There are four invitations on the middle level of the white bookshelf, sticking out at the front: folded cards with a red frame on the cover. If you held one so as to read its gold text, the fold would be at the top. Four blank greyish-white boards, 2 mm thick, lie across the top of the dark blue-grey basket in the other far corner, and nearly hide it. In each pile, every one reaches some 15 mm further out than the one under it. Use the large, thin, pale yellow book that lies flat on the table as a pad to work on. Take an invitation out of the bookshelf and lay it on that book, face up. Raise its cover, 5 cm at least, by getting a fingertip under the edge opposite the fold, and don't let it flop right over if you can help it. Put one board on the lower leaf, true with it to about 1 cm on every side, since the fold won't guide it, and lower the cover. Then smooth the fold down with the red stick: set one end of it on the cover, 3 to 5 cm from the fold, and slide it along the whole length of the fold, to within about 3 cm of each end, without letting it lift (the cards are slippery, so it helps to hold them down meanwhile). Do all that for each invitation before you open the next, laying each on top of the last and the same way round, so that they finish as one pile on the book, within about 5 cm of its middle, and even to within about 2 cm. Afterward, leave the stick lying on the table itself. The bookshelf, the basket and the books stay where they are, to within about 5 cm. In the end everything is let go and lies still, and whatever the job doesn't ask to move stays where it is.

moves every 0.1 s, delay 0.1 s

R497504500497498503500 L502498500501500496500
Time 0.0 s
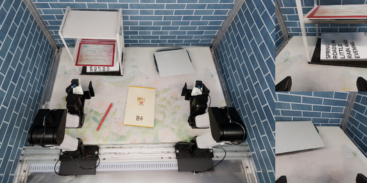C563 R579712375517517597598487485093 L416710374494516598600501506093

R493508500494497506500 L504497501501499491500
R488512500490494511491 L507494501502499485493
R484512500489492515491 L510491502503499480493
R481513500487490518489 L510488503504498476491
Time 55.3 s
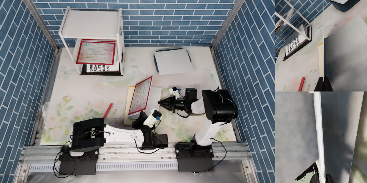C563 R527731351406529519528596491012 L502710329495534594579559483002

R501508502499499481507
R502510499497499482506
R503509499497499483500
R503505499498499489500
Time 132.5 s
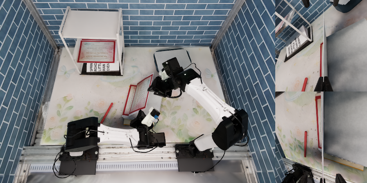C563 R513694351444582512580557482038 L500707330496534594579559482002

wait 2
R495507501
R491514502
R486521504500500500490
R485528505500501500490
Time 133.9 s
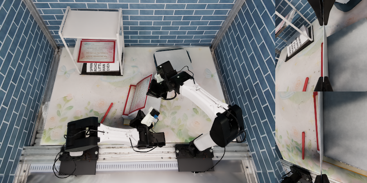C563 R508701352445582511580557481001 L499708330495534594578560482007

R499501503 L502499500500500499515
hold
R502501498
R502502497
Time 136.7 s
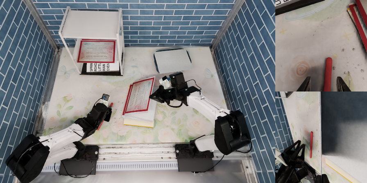C563 R513711350421560516559580488001 L450731346518566573595507469037

R500489507513498521500 L515515504501512491500
R499489507511498517500 L517500504504510491500
R497490507509498515500 L517487506507507491500
R501498504506499512500 L513489504506505493500
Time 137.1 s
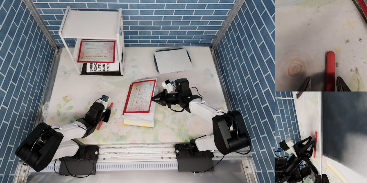C563 R515714350414547519546588493001 L452736347526567570593503463037

R501498503504499510500 L509493501503504494500
R499495502503499507500 L508496499502504495500
R498494502503499506500 L506498498501503497500
R500497501501500505500 L503498499501502498500
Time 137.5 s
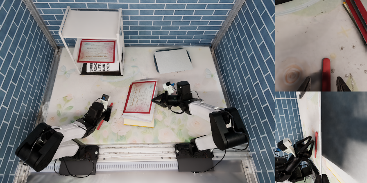C563 R516717350412544519543590492001 L453735347529564571592501461037

R501499501500500504500
R501500500499500504500
R500499500499500504500
R500500499499500504500
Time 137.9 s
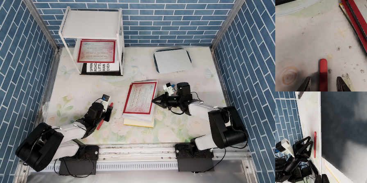C563 R517720349412544519543590490001 L454735347531563571591500460037

R500498500500500504500
R500496500500500504500
R500495501500500504500
R499494501500500504500
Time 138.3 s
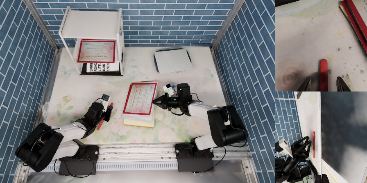C563 R517721349412544519543590490001 L454734347531563571592500460037

R499494501500500504500
R499494501499500504500
R500494501499500503500
R500496501
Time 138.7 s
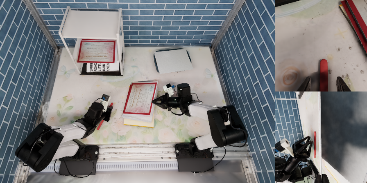C563 R517720349411542520540591490001 L454734347531563571592500460037

R500497500
R499498500
hold
hold
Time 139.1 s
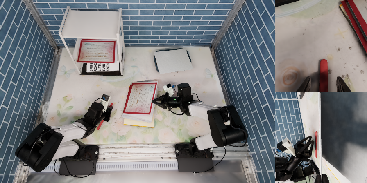C563 R517720349411541519540591489001 L454734347531563571592500460037

R496499499501498500500
R492499498501496500500
R492499499501496500500 L500508500
R494499500501497500500 L500514501
R495498500501497500514 L501518502
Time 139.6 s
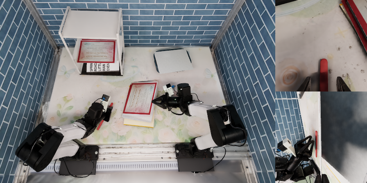C563 R516720349411541518540591489001 L454736347531564571592500460037

R495497500501497500509 L503515505
R498506505501498495511 L506503508505501497500
R501515510501499491500 L504502504503501498500
R505526512500499486513 L501502500
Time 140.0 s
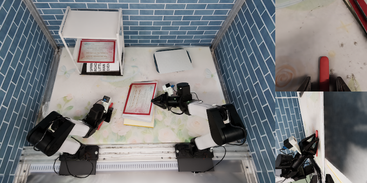C563 R516720349411541517540591489013 L454740348531563571592501460037

R509534511500500482510 L501502499
R515530505500500483509 L501502499499500500463
R521524500500500485500 L501502499499500500463
R527515497501501489500 L500502499499500500485
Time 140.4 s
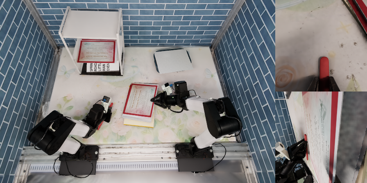C563 R518728351416553514551585487028 L454740348531563571591501460012

R532510497501501491500 L500502500499500500490
R526498502502506494500 L500502499499500500490
R518487505502510496500 L500502499499500500490
R506481513503516497492 L500496499498500501490
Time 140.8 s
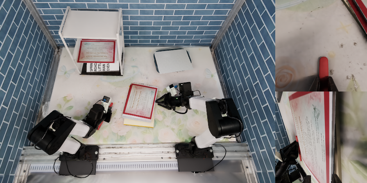C563 R525728352419556519554583485028 L454740348531563572591501460012

R501484518501522498492 L500491499496500502490
R491495526499526498491 L503480502492501503490
R482501533500528499495 L507469506490501504490
R481502537501529499492 L514470513486503507490
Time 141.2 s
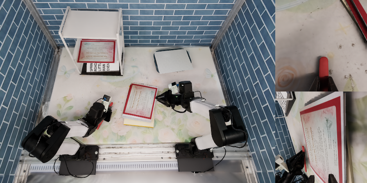C563 R523724356423556531552582477018 L455736349531565570591500459012

R484504539502530499495 L518480514481504510490
R490503537502527499500 L516494509479504511490
R491499538504526500500 L518499509479505511490
R490495540505526500500 L520499510480506511490
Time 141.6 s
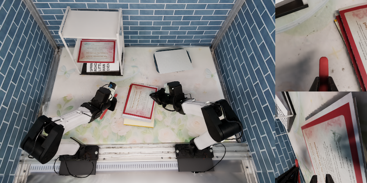C563 R514728363433559545546581463011 L462727358528576558590500457012

R488492540506525500500 L524495514482507510490
R488492538506524500495 L528492516484508510490
R490493536506524500495 L529492515484508510490
R491495534505523500500 L529492515484508511490
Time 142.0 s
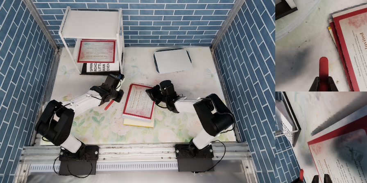C563 R508728372442558557538582457003 L472724368524587544588500452012

R495500528505520500496 L528495512484507510490
R499504523505517499500 L525497508486507510490
R503506518504514499500 L521500503487506509490
R502504516504511499500 L516500500489505508490
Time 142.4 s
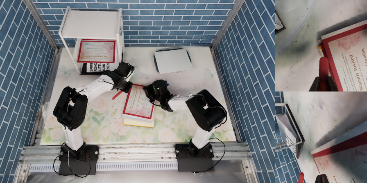C563 R505730376449558564533582453000 L481723376521592533585500448012

R501498514505509500500 L510499496491504506490
R501495512505507500500 L508500495494503504490
R502494510505505499500 L508502494496502503490
R502494509505505499500 L511502496497502502490
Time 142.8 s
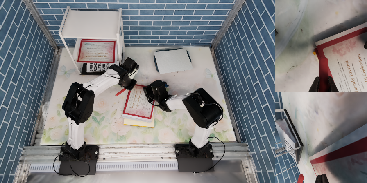C563 R505732378452557566531582451000 L484724377517595526584500446012

R502495508504504499500 L512502498
R502495508504504499500 L511500500
R502496506503503499500 L511499500
R502498504502502499500 L511499500
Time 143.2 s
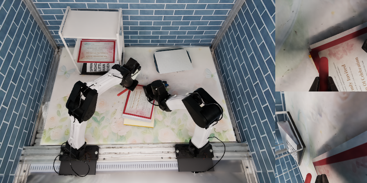C563 R505731379453556568530583453000 L487726377516596524583500444012

R501499502 L511498500
L508497499
L505496498
L503495498
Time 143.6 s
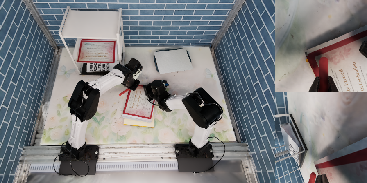C563 R506730380455555570529583453000 L489727378517596524583500444012

L503495498
L503496498
L502498498
hold
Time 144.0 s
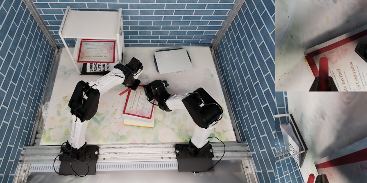C563 R506730380455555570529583453000 L490726378517596524583499444012

hold
hold
hold
hold
